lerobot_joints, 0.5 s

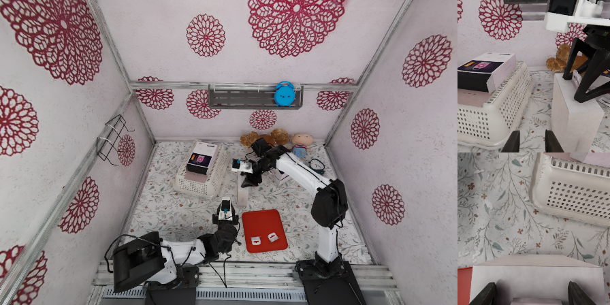R joints 29 115 104 -60 -31 -50, 356 -6 176, 2 57 -82, 100 -7 -3, 62. L joints -70 78 22 45 -65 -9, 242 79 192, 99 -9 -7, -9 -100 -3, 23. Camera -119 87 937, 65 -3 -76, -5 -100 0
{"right_j1.pos": 28.6, "right_j2.pos": 114.6, "right_j3.pos": 103.7, "right_j4.pos": -59.9, "right_j5.pos": -30.6, "right_j6.pos": -50.1, "right_grip.pos": 67, "left_j1.pos": -69.9, "left_j2.pos": 77.7, "left_j3.pos": 21.7, "left_j4.pos": 44.8, "left_j5.pos": -64.7, "left_j6.pos": -8.9, "left_grip.pos": 25}

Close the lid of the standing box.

{"right_j1.pos": 28.4, "right_j2.pos": 114.5, "right_j3.pos": 103.2, "right_j4.pos": -59.3, "right_j5.pos": -30.4, "right_j6.pos": -51.0, "right_grip.pos": 68, "left_j1.pos": -69.9, "left_j2.pos": 77.7, "left_j3.pos": 21.7, "left_j4.pos": 45.0, "left_j5.pos": -64.7, "left_j6.pos": -8.9, "left_grip.pos": 26}
